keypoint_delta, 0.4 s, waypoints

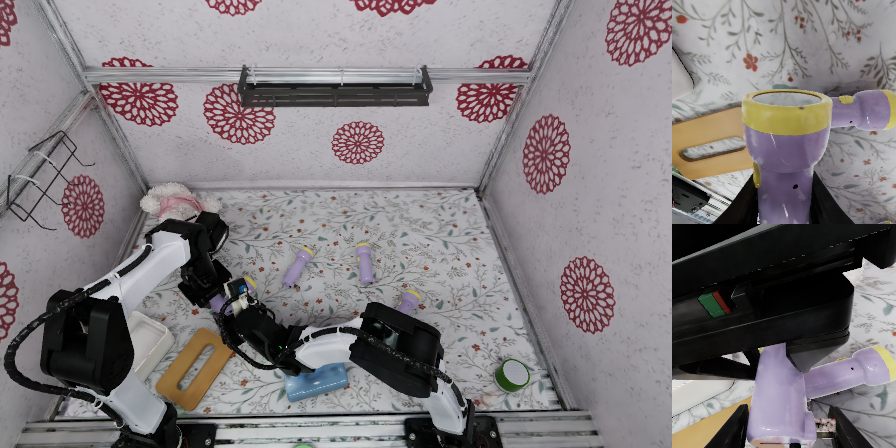R -248 783 386, -71 36 60, 70 28 66, 55. L -286 781 415, 0 100 -2, 69 1 72, 36. Camera 887, 1 77 64, 100 -1 0

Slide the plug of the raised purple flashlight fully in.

R500500499519507518480491481 L502500501487500488512500514
